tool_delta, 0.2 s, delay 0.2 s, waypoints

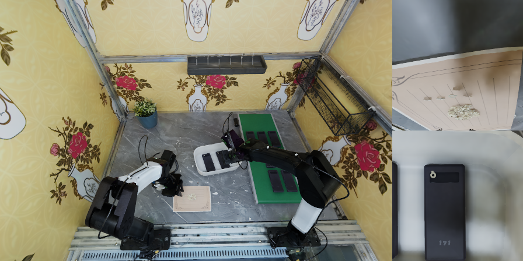R 159 783 471, -9 90 43, 97 -2 24, 61. L -87 823 304, 40 91 -11, 26 1 97, 19. Camera 871, -1 77 64, 100 2 0

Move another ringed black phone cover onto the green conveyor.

R497490485500505503501 L500500499500499500501
